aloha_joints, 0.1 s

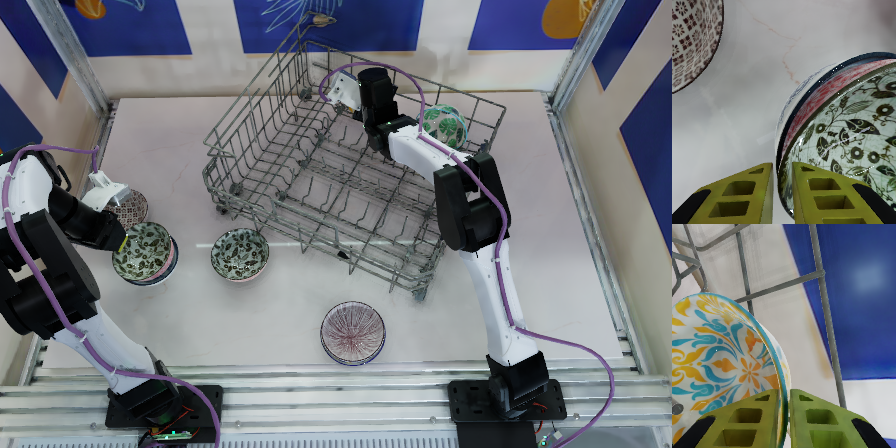R joints 24 141 114 6 21 -59, 658 -92 149, 94 1 -35, 33 -38 87, 4. L joints 30 100 79 -75 15 51, 276 412 122, 4 -28 -96, -34 -91 25, 8. Camera -179 -4 938, 52 0 -86, -2 -100 -1
[0.524, 1.753, 1.383, -1.309, 0.269, 0.894, 0.08, 0.411, 2.460, 1.991, 0.097, 0.371, -1.029, 0.05]

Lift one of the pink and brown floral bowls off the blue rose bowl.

[0.528, 1.751, 1.402, -1.355, 0.275, 0.900, 0.00, 0.408, 2.453, 1.989, 0.088, 0.361, -1.034, 0.00]
